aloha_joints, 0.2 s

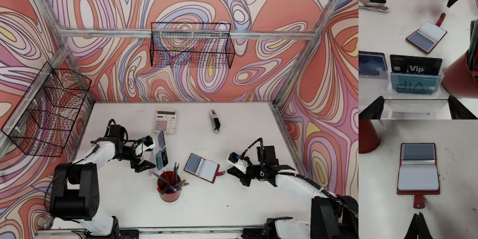R joints 4 74 29 -18 -40 -51, 250 -180 76, 32 66 -68, 90 -43 0, 0. L joints -1 92 53 -38 51 67, 301 168 115, 15 -79 -60, -97 -23 7, 85. Camera -115 59 891, 63 -2 -77, -1 -100 1
[-0.012, 1.605, 0.933, -0.656, 0.898, 1.177, 0.91, 0.069, 1.287, 0.514, -0.315, -0.693, -0.885, 0.00]

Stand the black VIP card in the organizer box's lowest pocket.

[0.012, 1.592, 0.906, -0.623, 0.905, 1.230, 0.86, 0.069, 1.287, 0.514, -0.315, -0.693, -0.885, 0.00]
